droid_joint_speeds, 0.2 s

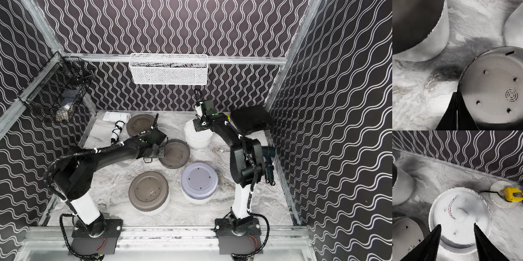R joints 17 108 88 -32 -2 -2, 478 -146 150, 58 23 -79, 35 -94 -1, 57. L joints -39 102 67 -29 -15 -35, 350 82 72, 49 -4 -87, -1 -100 4, 2. Camera -153 -94 885, 62 -3 -78, -1 -100 3

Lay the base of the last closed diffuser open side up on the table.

[0.00, 0.03, 0.05, -0.05, 0.00, -0.03, 0.40, 0.00, 0.00, -0.01, 0.01, -0.02, -0.01, 1.00]
